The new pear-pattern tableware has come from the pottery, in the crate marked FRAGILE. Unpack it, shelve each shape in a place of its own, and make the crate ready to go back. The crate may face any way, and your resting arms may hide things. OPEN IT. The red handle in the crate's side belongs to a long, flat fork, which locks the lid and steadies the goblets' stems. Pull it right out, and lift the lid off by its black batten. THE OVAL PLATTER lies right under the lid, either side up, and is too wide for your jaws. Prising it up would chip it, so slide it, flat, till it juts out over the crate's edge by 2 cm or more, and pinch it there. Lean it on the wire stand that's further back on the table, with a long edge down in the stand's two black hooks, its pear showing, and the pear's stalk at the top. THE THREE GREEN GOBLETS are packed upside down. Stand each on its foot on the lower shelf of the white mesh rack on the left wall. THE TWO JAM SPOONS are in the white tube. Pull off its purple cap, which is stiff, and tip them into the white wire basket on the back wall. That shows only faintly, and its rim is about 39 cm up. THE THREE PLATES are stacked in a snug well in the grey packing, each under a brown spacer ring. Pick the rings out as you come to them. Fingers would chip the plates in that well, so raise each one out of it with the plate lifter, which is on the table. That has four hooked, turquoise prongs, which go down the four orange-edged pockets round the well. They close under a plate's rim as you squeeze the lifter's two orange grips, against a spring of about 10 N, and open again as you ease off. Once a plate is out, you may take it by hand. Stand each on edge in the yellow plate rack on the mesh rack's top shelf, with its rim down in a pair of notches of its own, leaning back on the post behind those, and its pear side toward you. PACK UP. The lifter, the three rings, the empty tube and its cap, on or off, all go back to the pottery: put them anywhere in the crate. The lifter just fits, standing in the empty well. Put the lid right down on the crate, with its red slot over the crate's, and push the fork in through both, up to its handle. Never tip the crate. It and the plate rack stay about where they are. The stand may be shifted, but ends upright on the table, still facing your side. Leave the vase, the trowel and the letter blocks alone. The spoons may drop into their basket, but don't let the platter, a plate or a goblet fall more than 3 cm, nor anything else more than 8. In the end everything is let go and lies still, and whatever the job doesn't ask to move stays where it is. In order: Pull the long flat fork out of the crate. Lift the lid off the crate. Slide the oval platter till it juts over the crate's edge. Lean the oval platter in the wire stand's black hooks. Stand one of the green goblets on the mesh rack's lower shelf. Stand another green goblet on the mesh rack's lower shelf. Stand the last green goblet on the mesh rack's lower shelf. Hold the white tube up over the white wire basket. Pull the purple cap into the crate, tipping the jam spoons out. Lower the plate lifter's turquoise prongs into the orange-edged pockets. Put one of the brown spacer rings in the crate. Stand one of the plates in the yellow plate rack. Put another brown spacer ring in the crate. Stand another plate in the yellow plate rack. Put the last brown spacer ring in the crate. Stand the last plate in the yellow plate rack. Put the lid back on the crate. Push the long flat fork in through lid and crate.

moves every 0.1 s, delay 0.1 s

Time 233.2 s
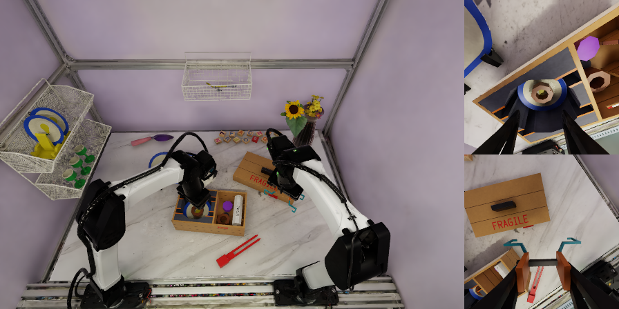C550 R546671355519595525579500438062 L465696355501600504578502437057

L501507495498502501500
L500506495
L501504497
L501502498
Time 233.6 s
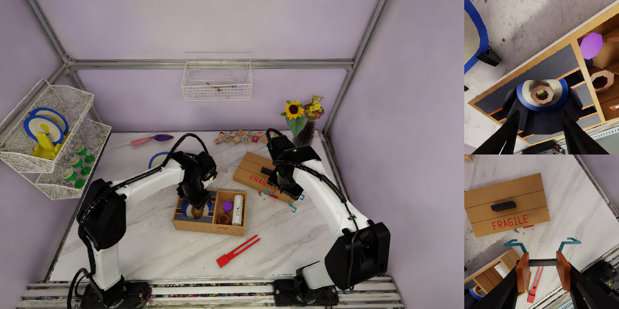C550 R546671355519595525579500438062 L465697355500600503578501437057

L502501498
hold
hold
hold
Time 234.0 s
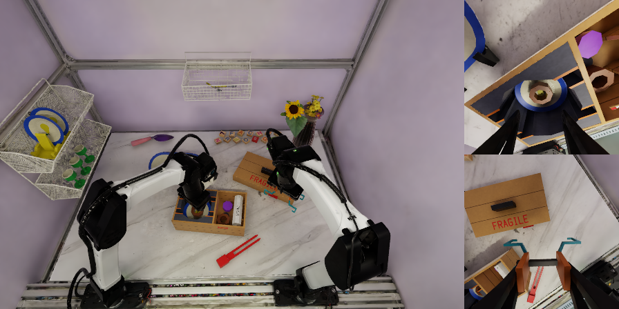C550 R546671355519595525579500438062 L465697354500600502577501436057

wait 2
L502509504501500499500
L504519507502500498500
L503526505
L502528503501500499500
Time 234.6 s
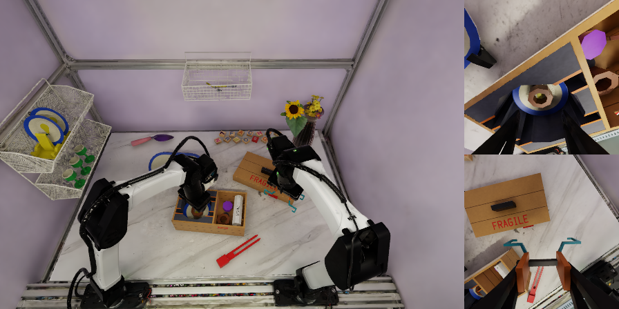C550 R546671355519595525579500438062 L465701354501600502577501436057

L501522502501500499500
L501516503501500499500
L501508503
L502503504
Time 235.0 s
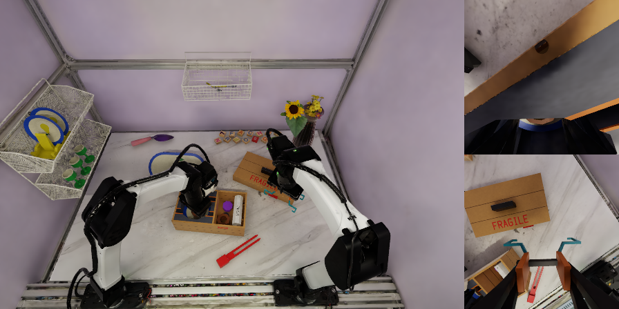C550 R546671355519595525579500438062 L465709353500600501577501436057

L501500503
L501499503
L500499502
hold
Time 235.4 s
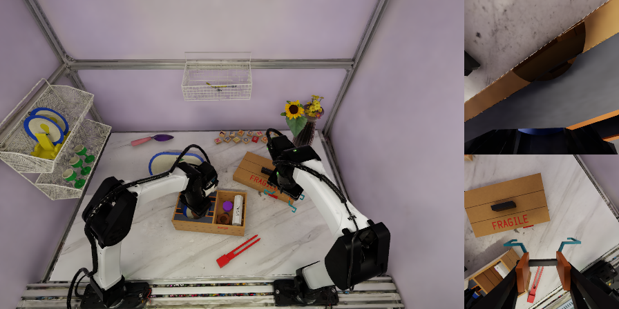C550 R546671355519595525579500438062 L465709354501600502576501436057

hold
L500499501500499500476
L500499501500500500476
L500499501500500500486
L500499501500500500487
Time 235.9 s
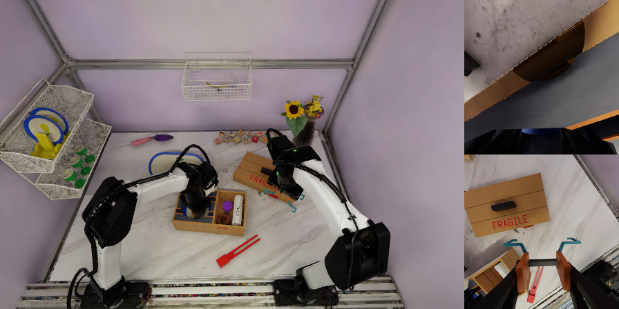C550 R546671355519595525579500438062 L465709354501600502576501436047

L501499501500500500487
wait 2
L497480497499500501490
L494460493497500502490
L494448494498501502490
L494442494500502501490
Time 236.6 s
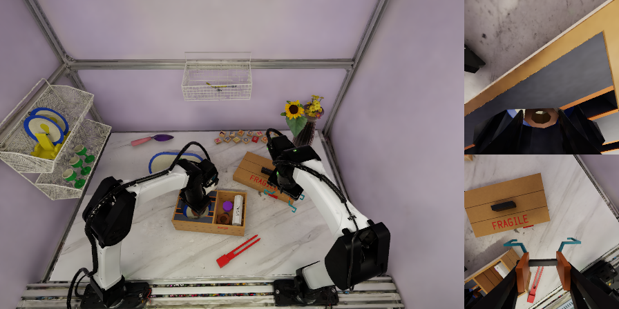C550 R546671355519595525579500438062 L466705354500600501576501435047

L498447497503511501490
L503451501505518501490
L519466504507533503490
L533481503508546505490
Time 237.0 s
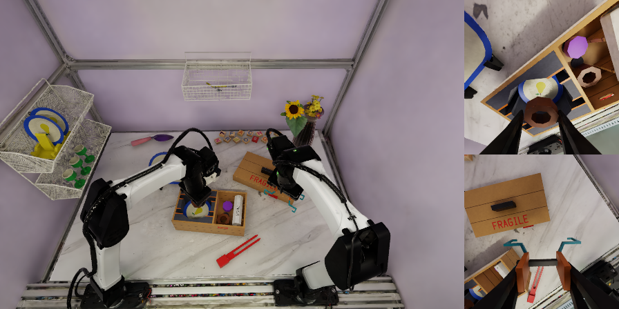C550 R546671355519595525579500438062 L468690356501600504570502428047

L543496502508554508490
L545506502508557509490
L548504509511551506490
L552498515514546502490
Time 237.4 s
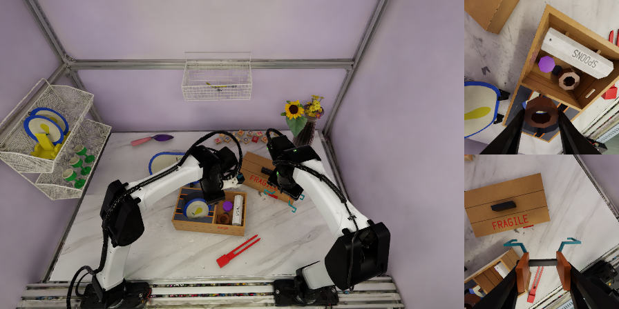C550 R546671355519595525579500438062 L484689357502599511525510404047

L538509513511532500490
L523524509508521501490
L506534504504511502490
L501539504503505502490
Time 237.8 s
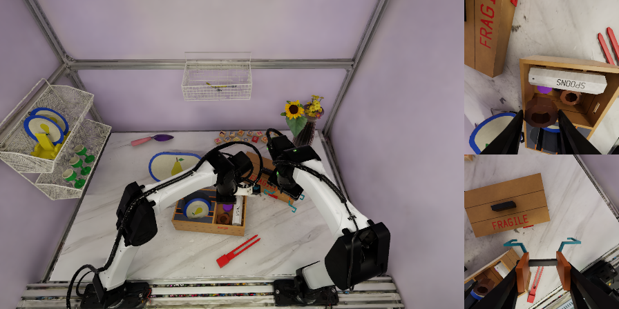C550 R546671355519595525579500438062 L495692359506598517493518402047

L499536503502502502490
L498532502501501502490
L500520502501501501514
L501511501501501500506
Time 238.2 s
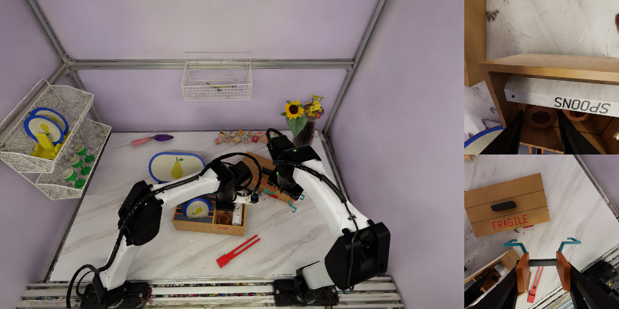C550 R546671355519595525579500438062 L494704358503599516490516402048

L501504502
L500503501
L493484500501500502500
L488465498501499504500
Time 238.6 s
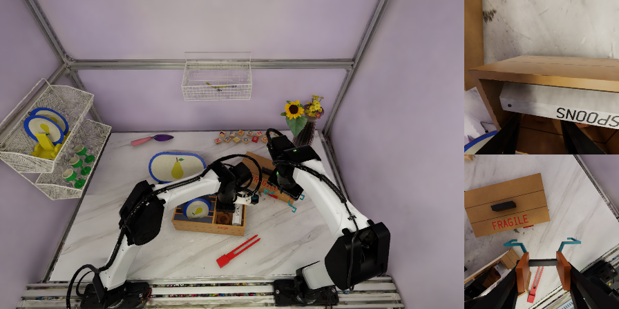C550 R546671355519595525579500438062 L495705358504599516489516402053

L493441507510500501500
L502422517520500496500
R474501500500496500500 L484426493528504499494
R448502500500492500500 L466432465533508504494
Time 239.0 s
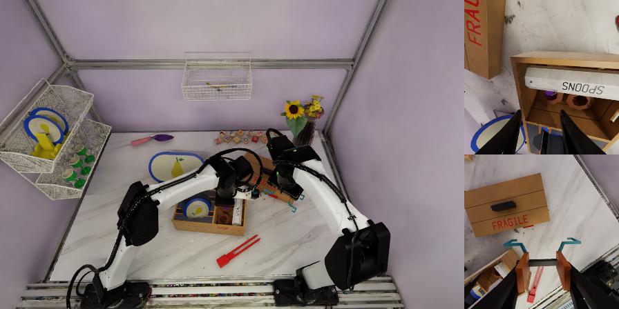C550 R546671355519595525579501438062 L494694361502597524489524404052

R428503499500488500500 L451440443536511508492
R427505496499488499500 L452443444539511507495
R433504495499489498500 L452447453541509505493
R435503495500489498500 L448450456541507505495
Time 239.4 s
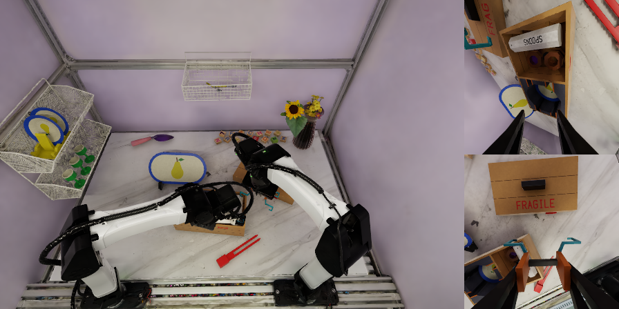C550 R521672356512595528588502453062 L479678339499586551470549418042

R436503495500488497500 L443451457541505504493
R437503494499487496500 L438451456541504504495
R439504494499487495500 L454456452537511502493
R441505492498487494500 L472460448534518501495
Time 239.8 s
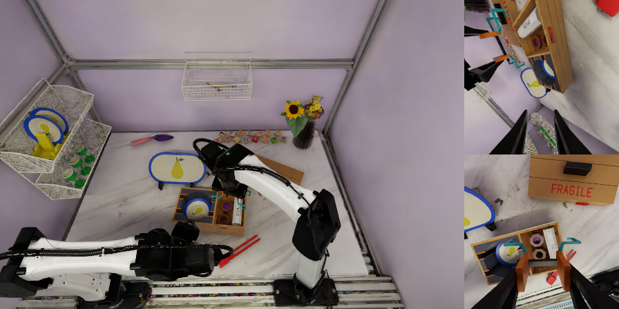C550 R496673356506595529595503469062 L465666319507563578455572446034

R436504495500487497500 L484470469524513499500
R431503499502487499500 L486478492516504497500
R444510500502490499500 L487485510511496497500
R461518499501492498500 L491489510508497498500
